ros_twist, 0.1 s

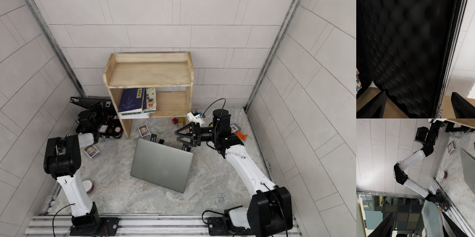R 279 -72 332, 1 99 -11, 17 -11 -98, 59. L 583 380 188, 99 -2 -12, 12 2 99, 85. Camera -120 -64 909, 65 -1 -76, 0 -100 0

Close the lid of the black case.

right_twist: {linear: {x: 0.000, y: 0.000, z: 0.000}, angular: {x: 0.00, y: 0.00, z: 0.00}}
right_gripper: {position: 0.060}
left_twist: {linear: {x: 0.061, y: -0.002, z: -0.035}, angular: {x: 0.01, y: 0.19, z: 0.00}}
left_gripper: {position: 0.086}
